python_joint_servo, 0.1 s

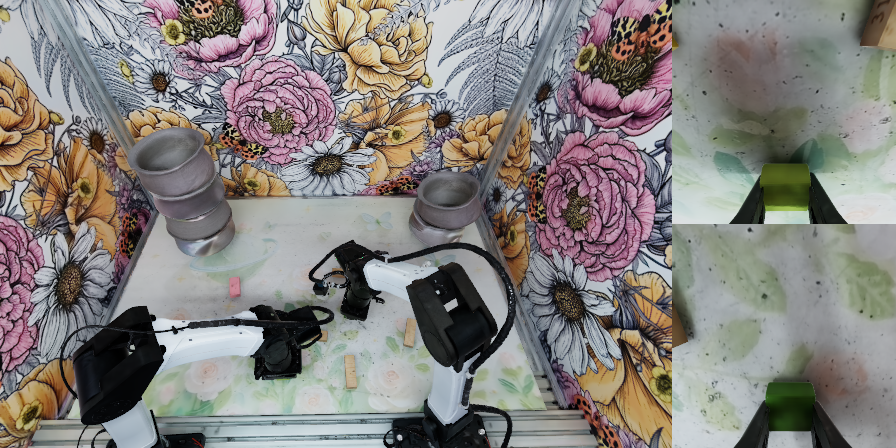R joints 26 105 63 -41 -6 -44, 299 -138 23, 8 15 -99, 95 -32 3, 30. L joints -60 103 61 -48 0 -61, 151 41 21, 0 0 -100, 1 -100 0, 29. Camera -121 -67 862, 66 -4 -75, -6 -100 0
right.servo_j([0.459, 1.831, 1.098, -0.707, -0.101, -0.776])
right.gripper.move(0.030)
left.servo_j([-1.042, 1.800, 1.066, -0.831, 0.003, -1.056])
left.gripper.move(0.029)

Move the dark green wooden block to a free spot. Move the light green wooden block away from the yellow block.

right.servo_j([0.457, 1.838, 1.081, -0.703, -0.121, -0.775])
right.gripper.move(0.012)
left.servo_j([-1.041, 1.815, 1.061, -0.825, 0.006, -1.050])
left.gripper.move(0.012)
